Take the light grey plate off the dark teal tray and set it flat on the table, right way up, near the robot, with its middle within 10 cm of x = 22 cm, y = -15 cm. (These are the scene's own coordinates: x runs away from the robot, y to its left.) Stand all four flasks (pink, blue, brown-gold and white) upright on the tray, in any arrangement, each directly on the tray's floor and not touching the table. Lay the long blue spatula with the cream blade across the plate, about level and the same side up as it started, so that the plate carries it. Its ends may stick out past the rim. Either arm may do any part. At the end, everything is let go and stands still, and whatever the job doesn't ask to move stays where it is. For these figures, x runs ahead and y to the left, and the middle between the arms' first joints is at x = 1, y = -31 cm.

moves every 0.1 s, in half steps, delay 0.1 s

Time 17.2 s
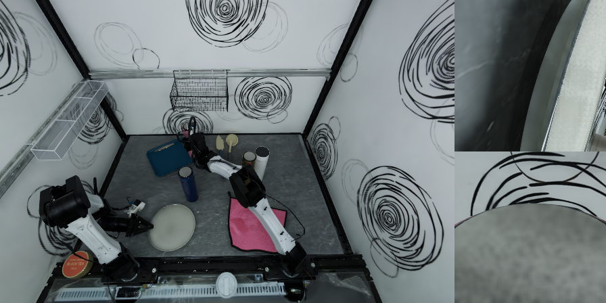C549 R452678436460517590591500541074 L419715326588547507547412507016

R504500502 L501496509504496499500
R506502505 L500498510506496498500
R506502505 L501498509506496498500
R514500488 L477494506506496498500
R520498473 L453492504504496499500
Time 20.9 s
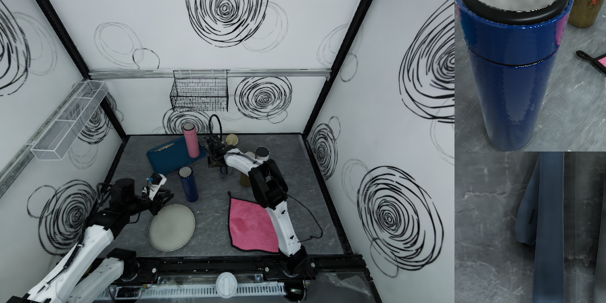C549 R492703408492585553599501513084 L445676347565549558570491429024

R518504497492504496500 L499448540530492501500
R515502497495504496500 L497450537527492500500
R513500498495504496500 L497450534526492499500
R515498497495504496500 L498448531526494499500
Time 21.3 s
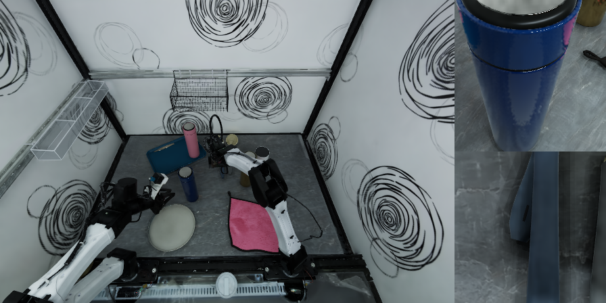C549 R493704408493585551599501512084 L445676348563550560571493430024

R515500497495504496500 L499448530525494497500
R513500498 L500450527524496495500
R510500497 L502454523522498497500
R506500498 L502464516517498496500
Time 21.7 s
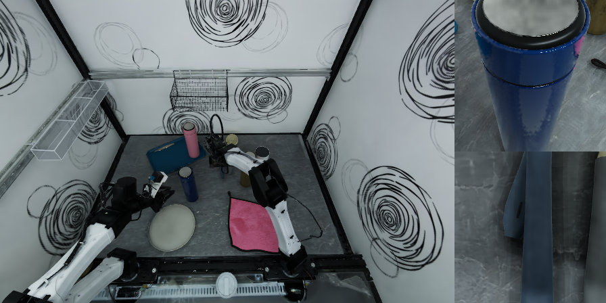C549 R494704408494587550599500511084 L445673351562546564573498431024

L500476510510500497500
L501488504
hold
hold
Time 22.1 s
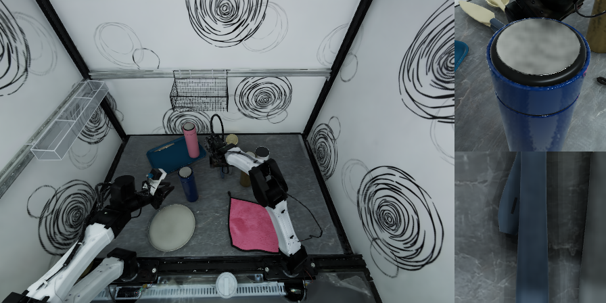C549 R495704408495587549599500510084 L445670352562542567573501432024

L500504497
L500504497
L500504497
L500504497
L502504496
L500504497
L500504497
L500504497
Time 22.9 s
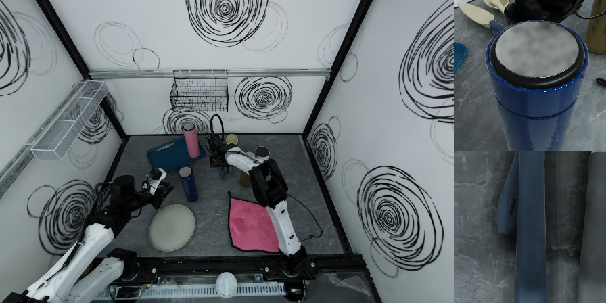C549 R495704408495587549599500510084 L446669352562541566573501431024

L499504498
L500504500
hold
hold
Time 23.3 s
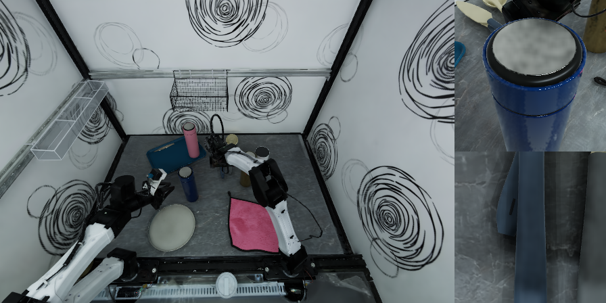C549 R495704408495587549599499510084 L446670352563542566572500431024

hold
hold
R499506506501500502460 L505504507500498500540
R500514510501500502460 L510506510500498500540
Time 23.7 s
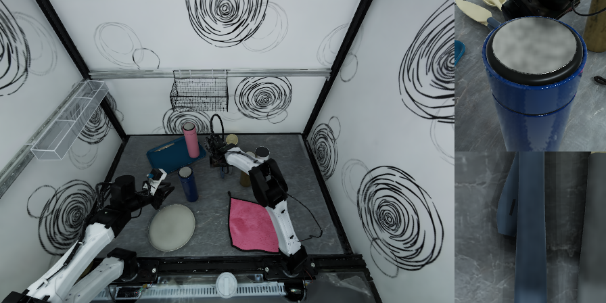C549 R495704408495587549599500510075 L446670352563542566572500431033

R500522514500500500471 L514508517503498500540
R502528513500500500492 L515506521504498499527
R504528517 L515506524504496499517
R504524517 L513506525504494499500
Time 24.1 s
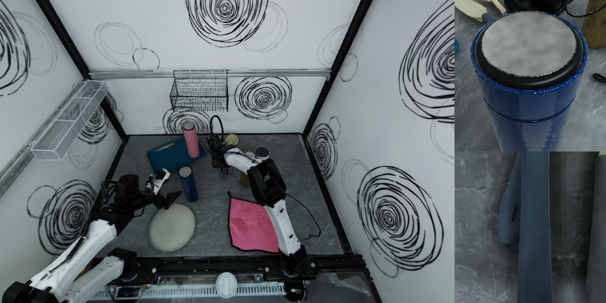C549 R494707409495587550600500510038 L448672353563544564571499430087

R504524517 L517508527503494498500
R503524518 L520510532505494497500
R503524518 L526514540505494497500
R500520517 L530514542506494498500
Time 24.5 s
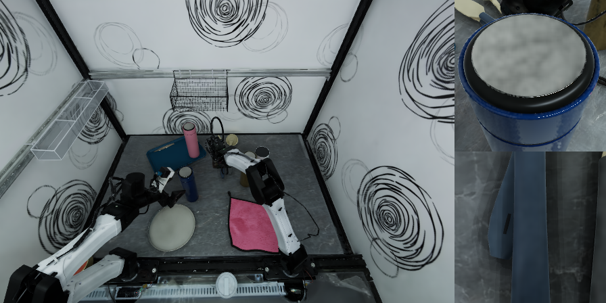C549 R495711411496587550600500509038 L451675357563545563571499430089

R500518514 L529510541508494497500
R500512510 L520498535509494496500
R500510507 L516490533511492495500
R500510507 L514488530509494496500
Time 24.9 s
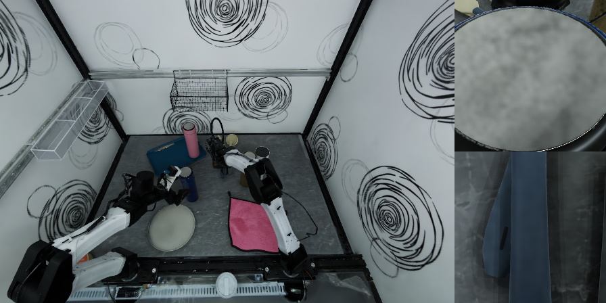C549 R494714413496586550600500508038 L455680361563545563571499430089

R501510509 L515490528509494496500
R503512508 L513492525508494497500
R503512505 L513492522507494495500
R503512505 L513494522505496497500
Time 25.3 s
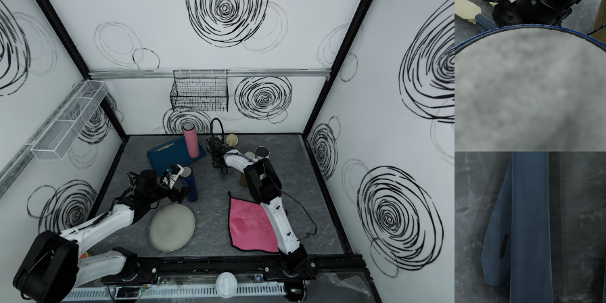C549 R494715414496586551600500508038 L457680364563545564572499430089

R501510504 L513494522505496497500
R501508504 L510492517505496497500
R501506504 L506492513506494498500
R501506502 L503490510506494498500
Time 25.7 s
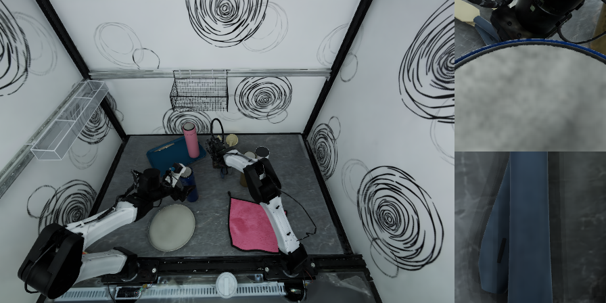C549 R494716415496586551600500508038 L459681366563544564572499430089

R503506500 L501490509505496497500
R503506500 L500492507505496497500
R503506500 L500492507503496498500
R502506499 L499496506
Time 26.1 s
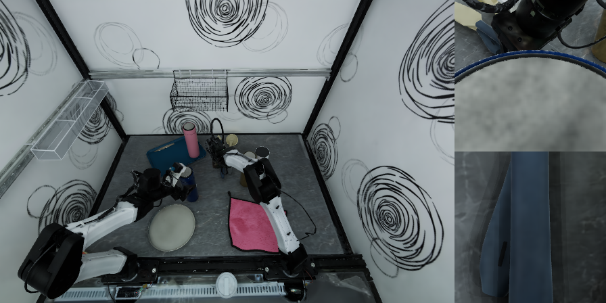C549 R494716415496586551600500509038 L459680366563543565572500431089

R500506497
R498504497
R498502497
R498502497
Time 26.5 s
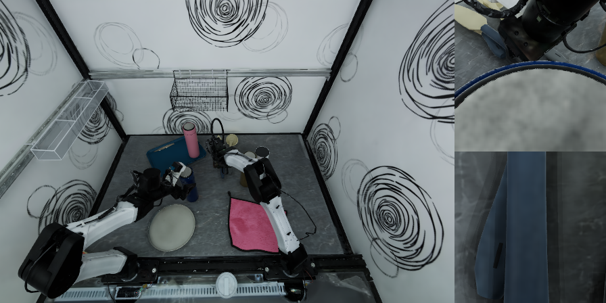C549 R495716415495586550600500510038 L459680367562542566573500432089

hold
hold
hold
R502502499499500498463 L502502499500500500460
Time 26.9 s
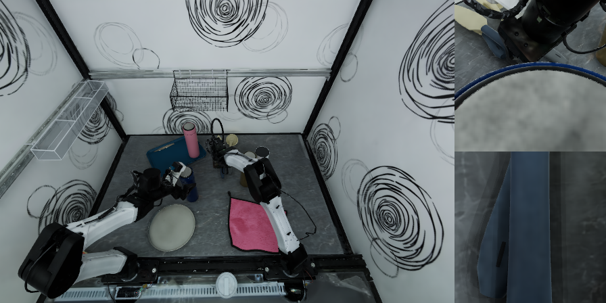C549 R494716415495586550600500510038 L459680367562542566573500432089

R502502499499500498463 L502502499500500500460
R502502499499500498479 L500502500500500500460
R502502499499500498479 L499502498500500500460
R502502499499500498480 L499502498500500500460
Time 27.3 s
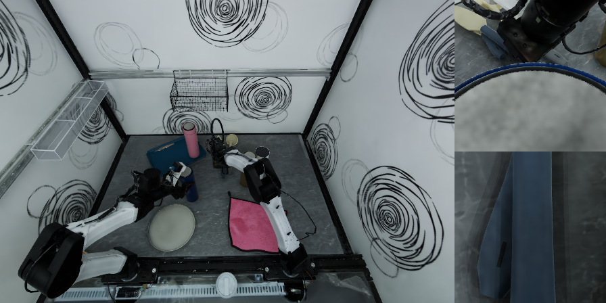C549 R494716415495586550599500510022 L459679367562542566573500432064

L499502498500500500460
R502478499 L499478498
R502454499 L499452498
R499438488 L493432507500498500490
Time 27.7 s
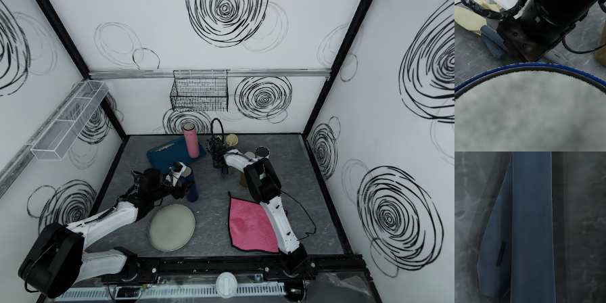C549 R495716415495587549599500510022 L459679367562543566573500432064

R494424485501496502490 L490414517
R487430460504492502490 L479416542508492497490
R479422443505486504490 L468428562509488496490
R470422430509482506490 L461448572509486496490
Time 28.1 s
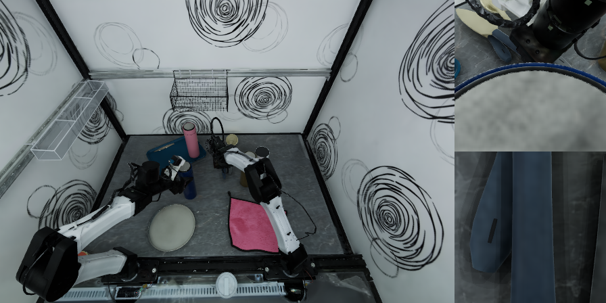C549 R496714410498589545599497512022 L457671371558545568576499435064

R460428426510480507490 L461464577506486498490
R461442425511480509490 L464464577508488497490
R466450428510482510490 L466452580512488496490
R472450429510484510490 L466444583515488497490
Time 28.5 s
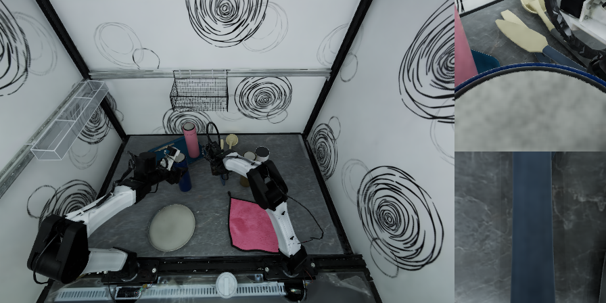C549 R493711396494590542598496522022 L450673383551548571582498443064

R471444432511486512490 L464442584517488496490
R469440432513484511490 L463444585517486496490
R467442430511484512490 L461446587515486497490
R466444431511482512490 L462446588515486497490
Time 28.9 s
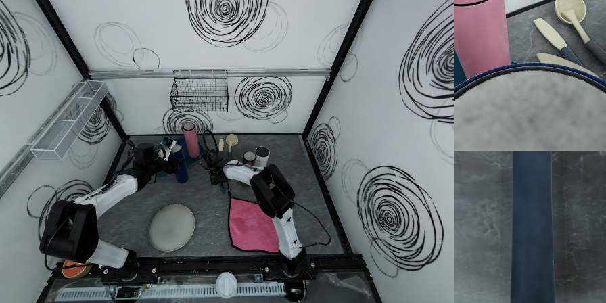C549 R491709385491591541596496528022 L445672393546548575586498448064

R466450428510482510490 L459442591518484497490
R462454429510480510490 L455446588516484498490
R456456431508476511490 L454450587515482497490
R451456432508474511490 L452452588513482498490
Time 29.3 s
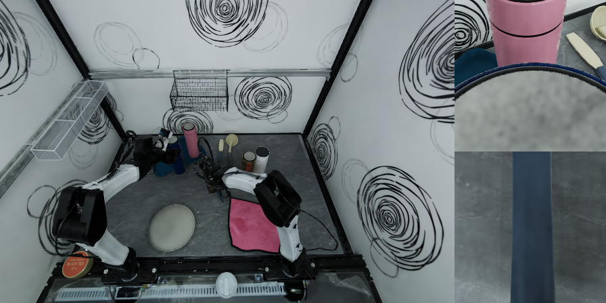C549 R487707372487591540593497537022 L439671406540547578589499455065

R448458434508472511490 L453454585513482498490
R444460432507470510490 L453456585513482498490
R444460432507470510490 L453460585513482498490
R446462431505470511490 L454464587512482499490
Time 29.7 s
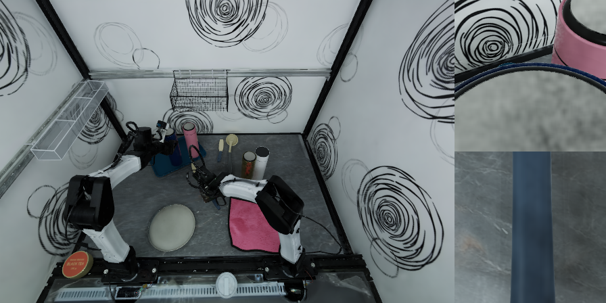C549 R480705362481591538586497550022 L433671418533546582593499463065

R447462429505470511490 L454468587512482499490
R447462429504470509490 L455472586512482499490
R447462429504468509490 L456476583512482499490
R449466428504468509490 L462490571512484499490
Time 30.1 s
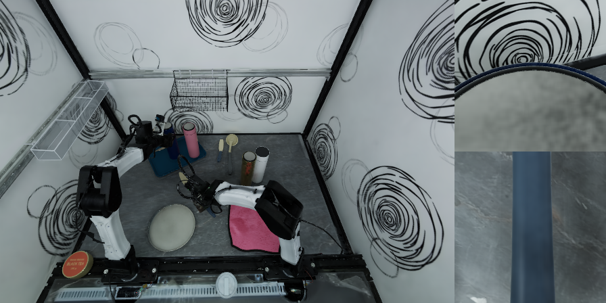C549 R472705351475591534577498563022 L427673431526546585596499471065

R451466427504468509490 L467502558512488499490
R452468426503470510490 L477512536512492499490
R451470424503470510490 L484510529514494500490
R452474426503470510490 L485500520513496498490
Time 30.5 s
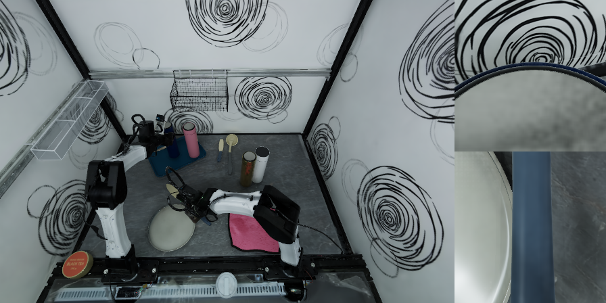C549 R465705338470591528565498576021 L424678438523545586597499475065

R451480427503468510490 L486500515509496499490
R449488428501470509490 L486500508506496498490
R451494434501472509490 L486500505
R461496452501478509490 L486500505
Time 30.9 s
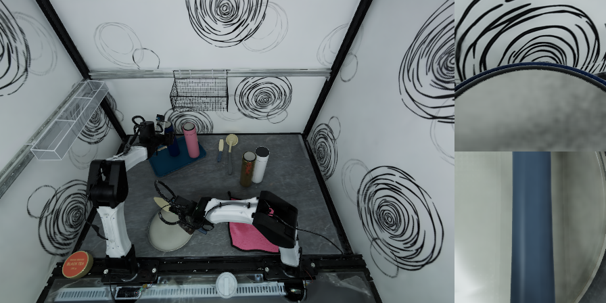C549 R460705328466591524554498584021 L424679439522543587597500475065

R467506467501484509490 L486500505
R471510479503488510490 L488500504
R474514481501490509490 L491500504
R480512482501492509490 L494500502
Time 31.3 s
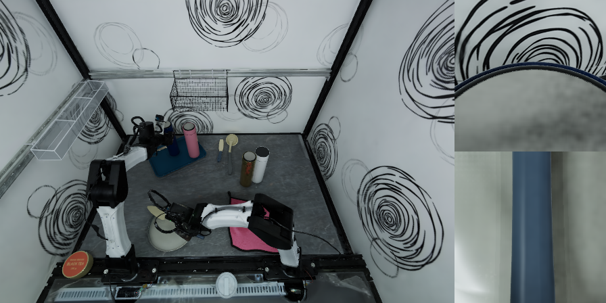C549 R456708323464591521548498588021 L423679439522542588597499476065

R487512485500494507490
R489510488500496507490
R489510491500496507490
R490512490500498507490
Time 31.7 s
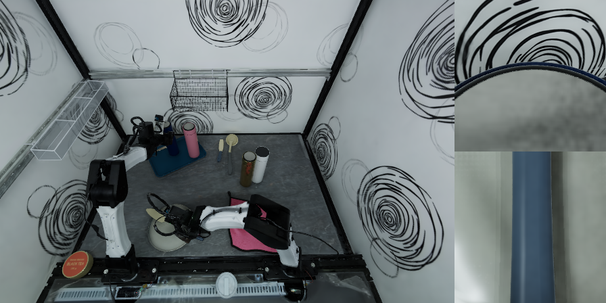C549 R455711322463591520546499589021 L423679440521542588597499477065

R490512490500498507490
R491512491500498507490
R491506491500498507490
R491500491500498507490
